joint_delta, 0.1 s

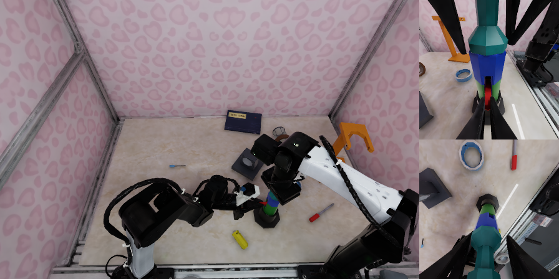R joints 42 93 91 -90 5 105, 211 -133 198, 2 -8 -100, -89 -45 2, 61. L joints -47 107 38 53 41 10, 213 -90 115, 1 -98 -21, -100 -1 1, 10. Camera -108 85 871, 63 -1 -78, -1 -100 0

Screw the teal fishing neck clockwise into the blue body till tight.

R502469474532506181501 L500500500500500500490
